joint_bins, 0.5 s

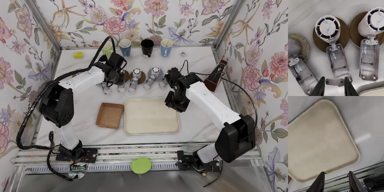R joints 30 86 72 -72 0 54, 233 -167 137, 6 4 -100, -40 -91 -6, 39. L joints -26 105 79 -38 -10 -16, 408 145 103, 46 -3 -89, -11 -99 -3, 27. Camera -137 -41 878, 50 3 -87, 7 -100 0

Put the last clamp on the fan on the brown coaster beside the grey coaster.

128 128 128 128 128 128 106 123 148 141 137 110 99 0
